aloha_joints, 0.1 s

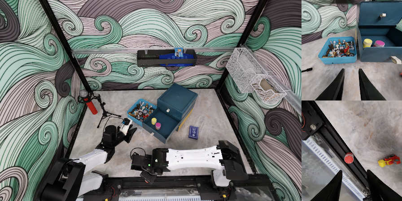R joints 83 100 78 -58 3 29, 48 49 103, 8 16 -98, 82 -57 -2, 56. L joints -16 70 14 34 22 8, 299 148 118, 72 -60 -34, -64 -77 0, 32. Camera -130 38 871, 65 0 -76, -2 -100 -1
[-0.286, 1.226, 0.251, 0.591, 0.379, 0.141, 0.34, 1.453, 1.750, 1.354, -1.016, 0.055, 0.498, 0.60]

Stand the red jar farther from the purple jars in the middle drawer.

[-0.286, 1.226, 0.251, 0.591, 0.379, 0.141, 0.34, 1.489, 1.769, 1.351, -1.008, 0.088, 0.553, 0.60]
